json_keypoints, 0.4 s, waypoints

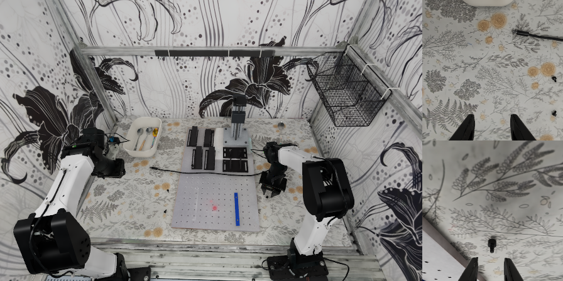R 266 -270 36, -16 8 -98, -45 -89 0, 25. L 334 328 176, 34 -4 -94, -12 -99 0, 38. Camera -128 -11 869, 65 -3 -76, -7 -100 -2
{"right": {"points": [285.4, -279.7, 154.3, 276.4, -250.1, 36.3, 256.5, -289.9, 36.2]}, "left": {"points": [293.5, 332.9, 288.6, 330.9, 299.4, 175.8, 337.7, 357.0, 175.9]}}

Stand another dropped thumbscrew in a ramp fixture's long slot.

{"right": {"points": [282.8, -278.5, 135.6, 273.9, -249.6, 17.3, 253.8, -289.7, 17.5]}, "left": {"points": [293.8, 332.9, 288.8, 330.8, 299.2, 175.9, 338.0, 357.0, 176.0]}}
